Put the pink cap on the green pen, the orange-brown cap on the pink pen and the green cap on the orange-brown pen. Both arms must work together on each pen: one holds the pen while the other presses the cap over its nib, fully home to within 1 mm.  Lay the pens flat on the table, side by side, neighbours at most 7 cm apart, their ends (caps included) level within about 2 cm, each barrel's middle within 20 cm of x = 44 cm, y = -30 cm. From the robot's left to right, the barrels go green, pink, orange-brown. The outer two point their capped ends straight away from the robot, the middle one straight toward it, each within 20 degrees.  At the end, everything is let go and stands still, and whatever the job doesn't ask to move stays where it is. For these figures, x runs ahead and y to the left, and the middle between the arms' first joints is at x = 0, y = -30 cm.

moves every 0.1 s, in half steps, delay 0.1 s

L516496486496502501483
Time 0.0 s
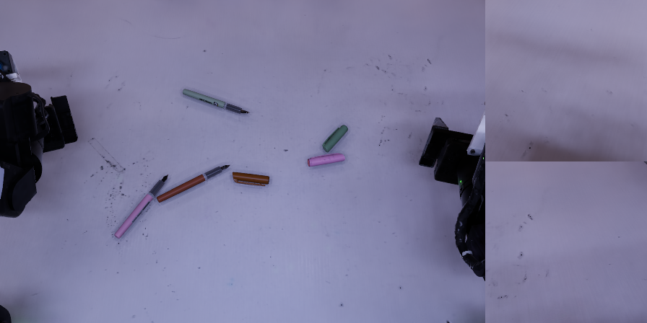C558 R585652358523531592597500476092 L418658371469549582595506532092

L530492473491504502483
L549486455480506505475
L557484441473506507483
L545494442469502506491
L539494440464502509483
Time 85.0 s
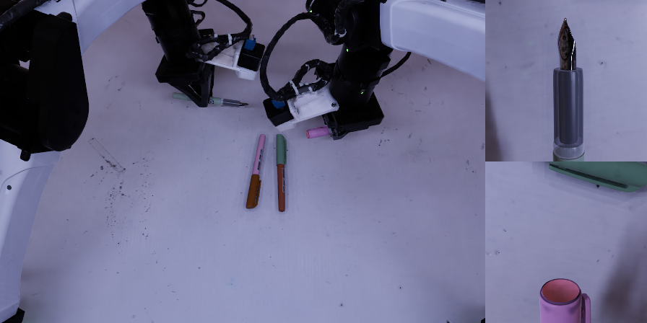C558 R536657362493599508475491596017 L487660376525595484483488402010

R461458537539466525490 L498436468480442476491
R458462543543466524490 L501438471478442475491
R456460548547464525490 L503440472477444477491
R454456550551464526490 L505444472475444479491
R453454552553466527490 L506446470475446479491
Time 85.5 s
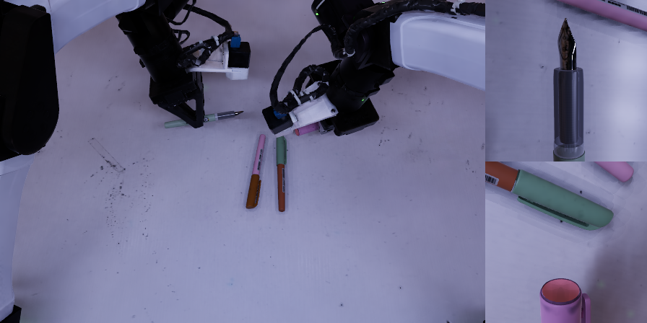C558 R531659365480596520461473588017 L485660366536590475512469406010

R453450554555466525490 L504448470472446480491
R452448557556468523490 L503448472472446480491
R450446557554470521490 L507448475472448482491
R450444555553474520490 L507448475472448482491
R449444551547478519490 L510448478469450484491
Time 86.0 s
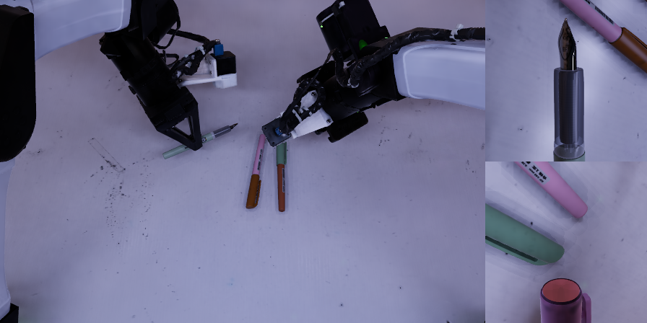C558 R526661370465587535451452573017 L484661356546583468537450422010

R452448547543482516490 L510448480469452484491
R452452539536484514490 L511450489475460485491
R452462531528486510490 L511452490481466487491
R457472522521490508490 L514452495491476487491
R462478517515492506490 L516452500499482487491
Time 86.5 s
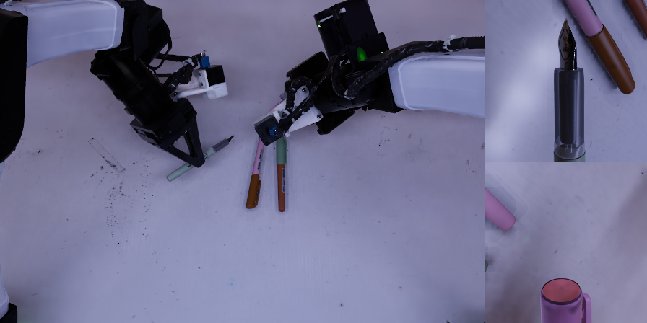C558 R520658375457578545449438560017 L485662350555576464551436443010

R471476515511494505490 L515450506504488486491
R474472512511496505490 L519450513506492487491
R473470509511498505490 L520450518507494488491
R473468509511498505490 L520450518507494489491
R473470509511498505490 L522452520507496489491
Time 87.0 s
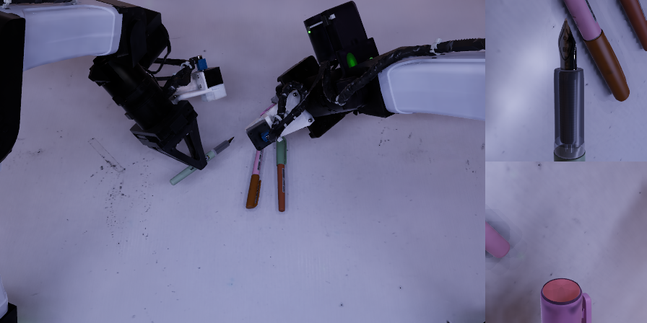C558 R516660375456578544448437558017 L486662349557574465554434447010

R477470508512500503490 L525452523507496489491
R480472511512502503490 L522452525507496488491
R484472512512502503490 L517456521505496489491
R490472514512502503490 L512460516503496490491
R494474515510502503490 L512462516503496490491
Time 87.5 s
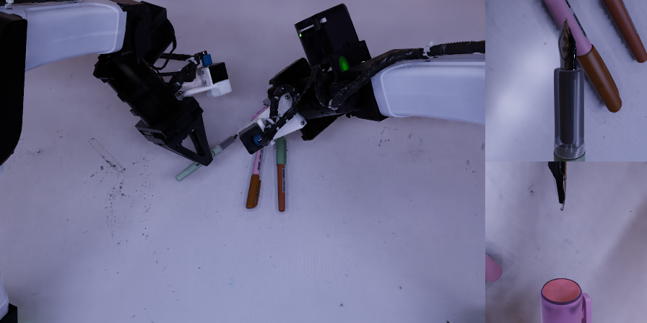C558 R514659374455577544447437557017 L488661350557575466553435446010

R494474515510502503490 L510462515503496490491
R494474515510502503490 L511462513503496490491
R494476515510502503490 L508468510502496492491
R493478511508502502490 L503476505
R494480509506502502490 L500482500
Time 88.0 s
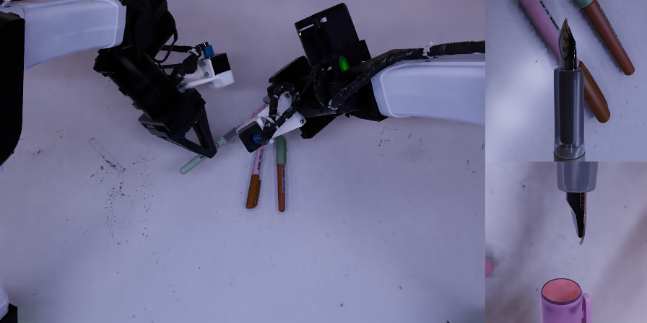C558 R514659375455576546448435556017 L490658352560573468552433446010

R496482507 L500484500
R496482507 L499486502
R498484506 L499488502
R499488502 L499492502
R500492500
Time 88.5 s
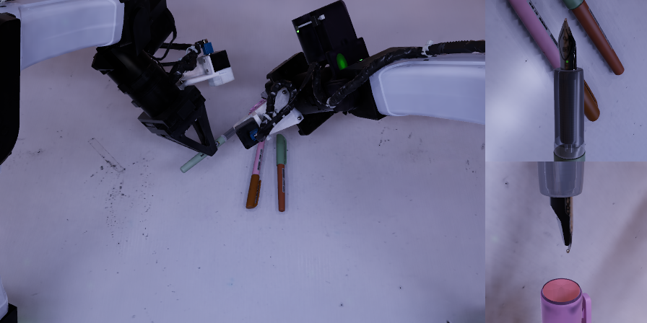C558 R513657376455575548448434555017 L490656352561572468552433447010

R500494500
R500494500
hold
hold
hold
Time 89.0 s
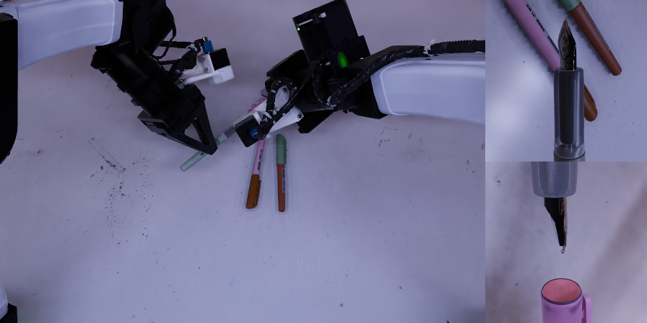C558 R513656376455575548449434555017 L490656352561572468552433447010

R501504496
R501504496
R501504498
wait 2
R497502495
R494500490
R489500487
R490500485
R495504488
R500508492
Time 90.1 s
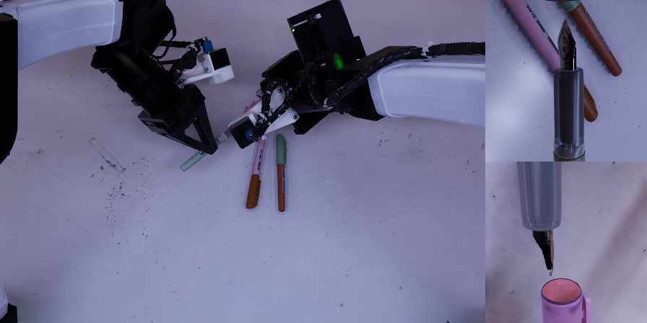C558 R511655375454574548449433554017 L490656352561572468551433446010

R504510493
R506510493
R504510493
R504510493
R504512493
R503510495
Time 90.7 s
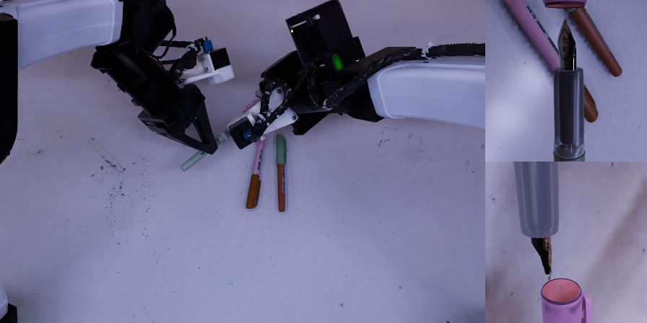C558 R511655374454575549449433554017 L490656352561572468551433446010

R502504499
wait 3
R498500499
R496500499
R495500497
R491500495
R489500493
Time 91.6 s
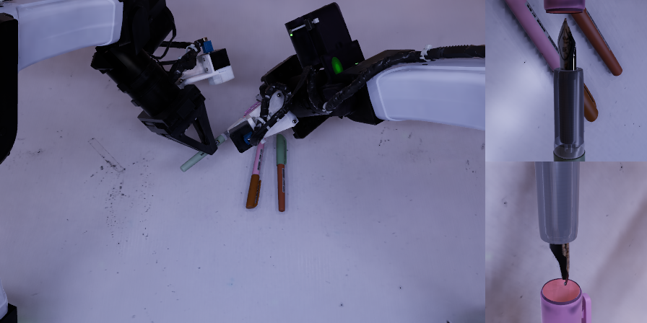C558 R511656373455575548448434555017 L490656352561572468551433446010

R490502491
R487500488
R483500485
R480500482
R478500480
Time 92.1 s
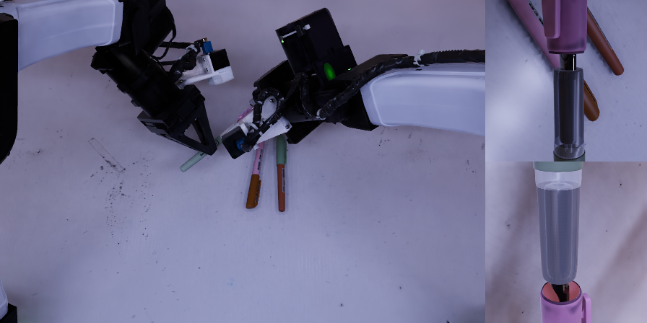C558 R508656371455575548448434555017 L490656352561573468552433447010

R477500479
R477500477
R485498486
R487498488
R489500489
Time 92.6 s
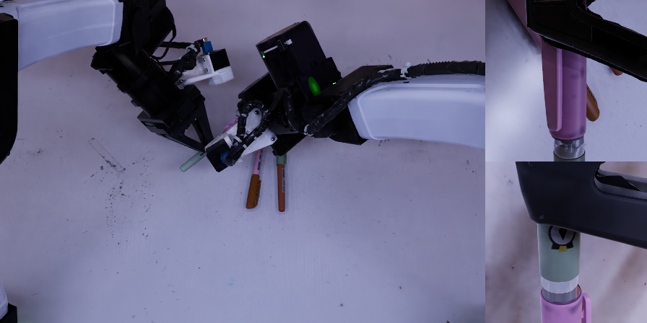C558 R503656366454575547448434554017 L490656352561573468552433447010

R488500491
R489498489
R485500488
R481500485
R478500482499498504490
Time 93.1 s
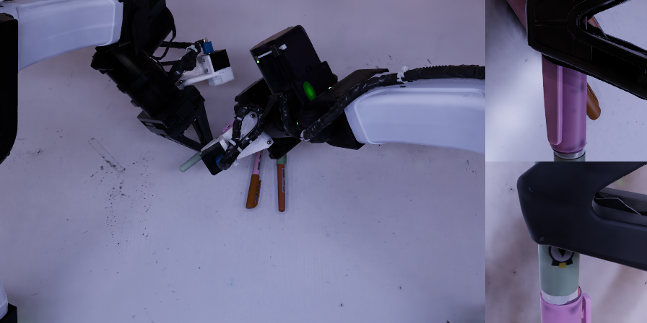C558 R502656365456575549448434555017 L490656352560573468551434445010

R475498479
R474498481 L503498505
R476498483 L503498505
R477496486501494504490 L505498505
R477496486501494504490 L505498505
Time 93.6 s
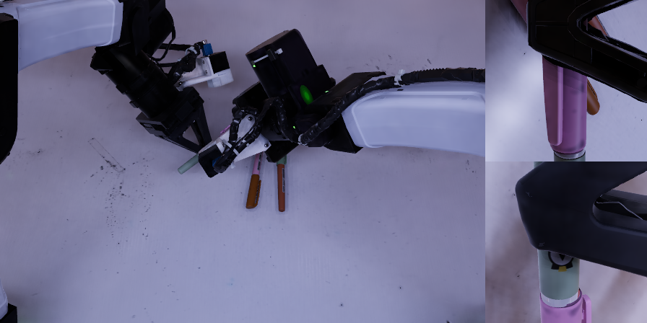C558 R502657364457576549449435556017 L489656351560573467551433446010

R477496486501494504490 L505498505
R477496486499494504490 L505498505
R477496486499494504490 L504498507
R479496486499494504490 L505498505
R482496489499494504490 L504498507
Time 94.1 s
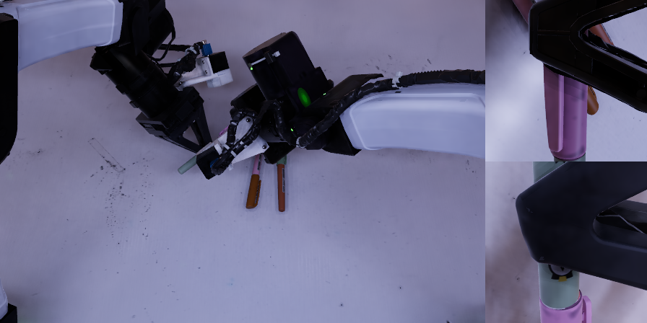C558 R501657364458575550449434556017 L489656351560573467552433447010

R484496490499494504490 L504498507
R484496490499494504490 L504498507
R484496491499494504490 L504500507
R484496491499494504490 L504500507
R484496491499494504490 L504500509
R484496491499494504490 L504498509
R484496491498494506490 L504498507
R484496491498494506490 L504500509
R484496491498494506490 L506500510
R486496492498494506490 L506500510505502497491
R486496492499494504490 L506498510505502497491
R492496498499494504490 L506500510505502497491
R498496506499494504490 L506500510505502497491
R502496509499494504490 L506500510505502495491
R507496512499494504490 L506500510505502495491
R505496512499494504522 L506500510507502496491
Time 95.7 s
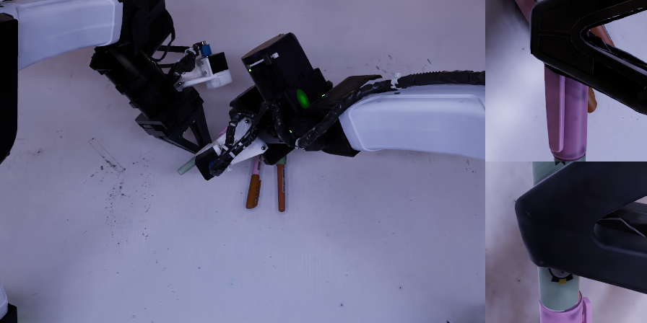C558 R501657364458575550449434556017 L489656350560573466553432449010

R506496510499494504522 L504500509507502498491
R506498510499496504516 L501500504505504497491
R520500520 L493502488498506501491
R528502526503506497500 L491504481495506505491
R532502527503508495500 L489504480495504505491
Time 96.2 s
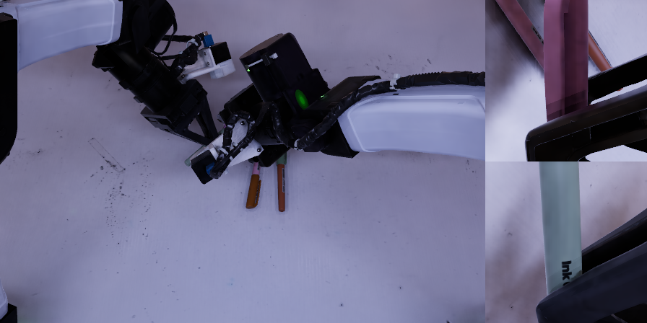C558 R497656361451574546449433554037 L491656354563572471551434446010

R538490514502508494500 L490504483495504505491
R543476503502506494500 L491506487495502505491
R554464485500506494500 L492504490
R565460474498504493500 L495504495
R585476477493506494500 L501506496500498506491
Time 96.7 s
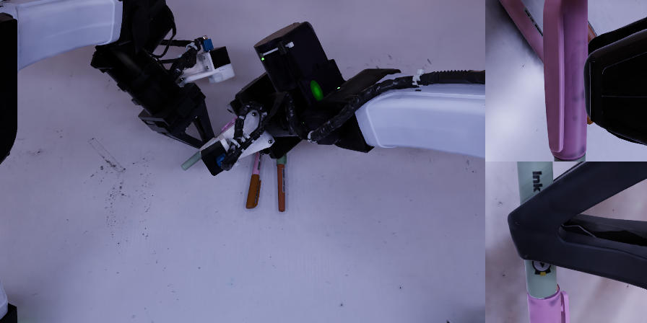C558 R502650362451573549450431553037 L490655352562572468551433446010

R598492483488508493500 L505506495501494511491
R603506486482510491500 L510508494505486522491
R601510486478510490500 L514508495506478531491
R597512485473510491500 L518500496511470538491
R598514483471512492500 L518490503518464540491
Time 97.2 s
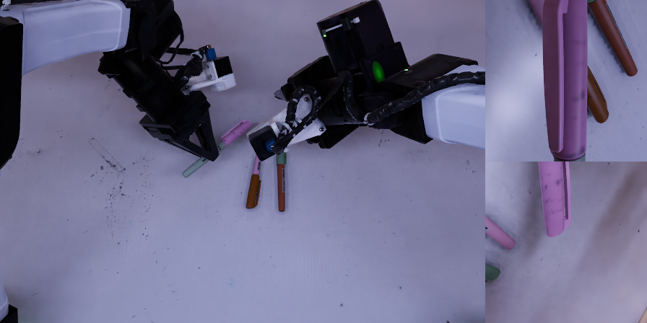C558 R520644362455575549454434559037 L491659350555578470560438450010

R592516481467514493500 L514490510522458541491
R581512482467516493500 L511494513522454541491
R568504485468518496500 L508500515522452541491
R557500486468518496500 L506504516525450540491
R552504485468520496500 L504502518527448538491
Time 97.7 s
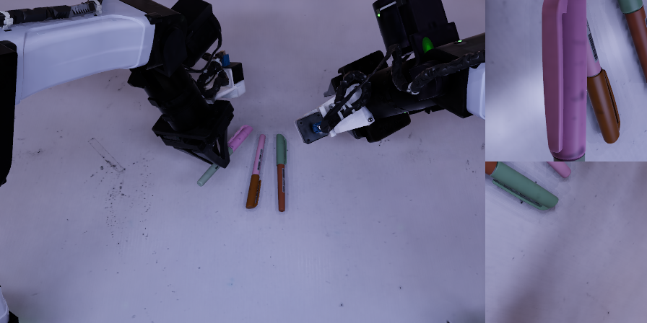C558 R536644361463583542460445573037 L494659348537592484582460459010

R546508483466524495500 L503500519531448537491
R540516484464524495500 L502498523534446534491
R538520483462526494500 L500496523539446533491
R535522485465526493500 L498496524540448529491
R535522485467526491500 L496496524540448527491
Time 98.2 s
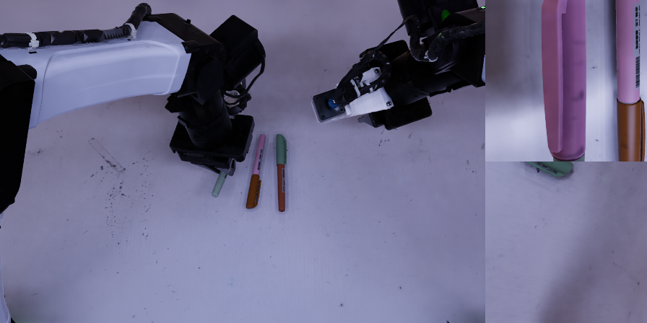C558 R543642361468588535468456584037 L496663347515599502596486477010

R535520486472522490500 L496504524536456520491
R539520488474520489500 L496512524531464515491
R540518490480518490500 L496524522523474508491
R540518490482514491500 L497532520517480505491
R531518492486510492500 L500534516514486504491
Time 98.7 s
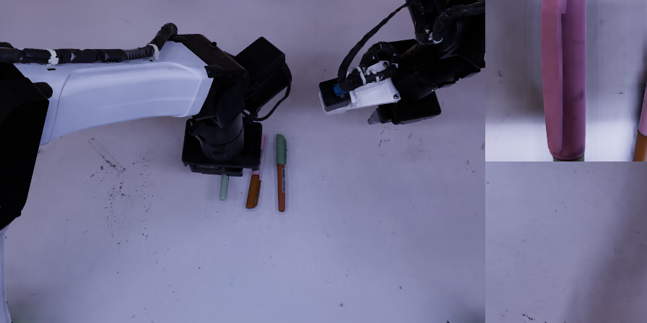C558 R546642360472592529476465590037 L496664348502599517600499493010

R522516494488508493500 L502532515512490501491
R516514494489506493500 L504526516512492501491
R514514495489506493500 L505522514512494501491
R514514495489506493500 L503522513512494501491
R514514495489506493500 L503522511512494501491
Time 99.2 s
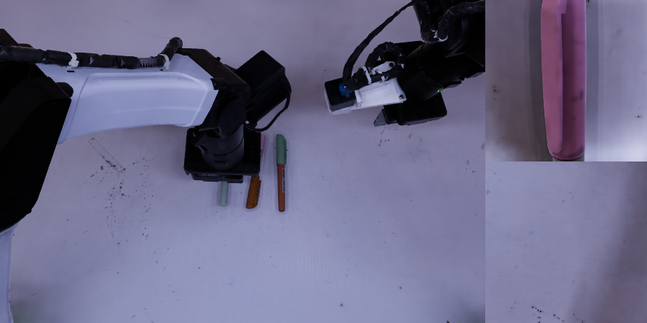C558 R548643360473592527477467591037 L495670348501598517600499496010

R514512495491504494500 L501518511512494501491
R511508497495504497500 L503516511510494501491
R507504498 L503518511510494501491
L503516511510494501491
L502512509510494503491
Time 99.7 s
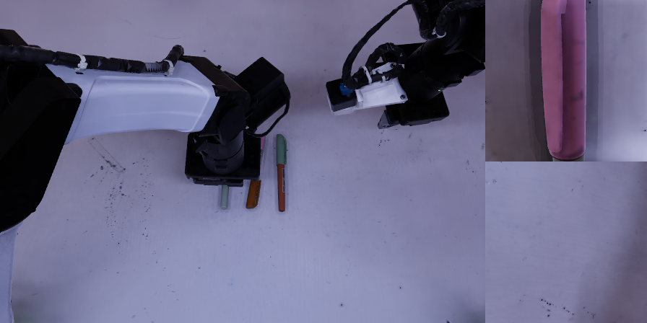C558 R550644360476594525479470593037 L496672349502598518600499496010

L500510508510494503491
L498510506510494503491
L498508506508494502491
L498508506508494502491
L497508503505496503491
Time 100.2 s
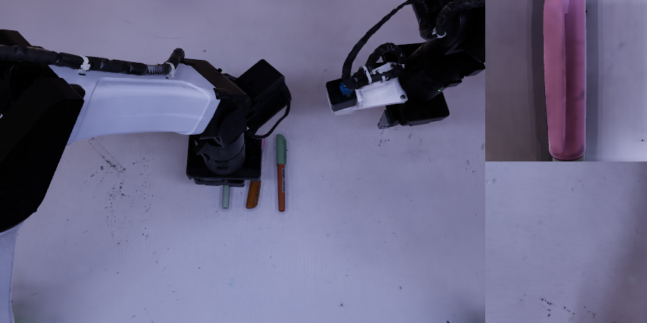C558 R550644360476594525479470593037 L496673349502598520600499496010

L497506503503496503491
L498504501
L498504501
L496504501
L496504499
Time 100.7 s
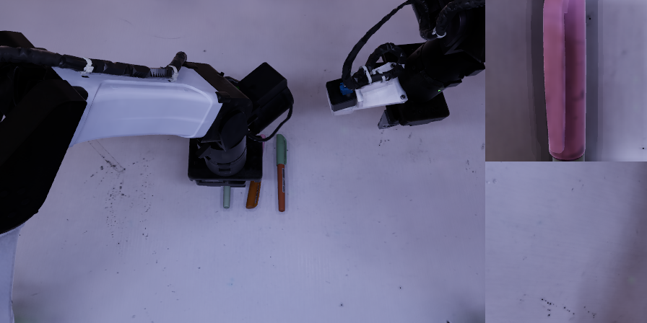C558 R550644360476594525479470593037 L496673350501597523600500499010

L496504499
L499504498
L499504498
L499504498
L499504498
L499504498
L499504498500502500522
L499504498500502500522
L499502498500502500517
L500500500500500500500
hold
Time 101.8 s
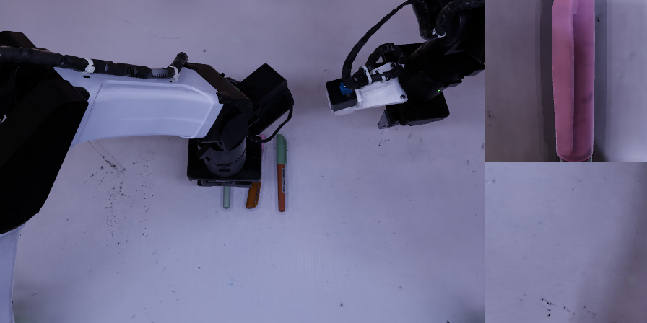C558 R550644360476594525479470593037 L495674350499597523600501499031

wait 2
L502476501
L501450502503500497500
L503420503503500495500
L507392506506500491500
L513372506512500487500
L516360502515500483500
L511368489517500482500
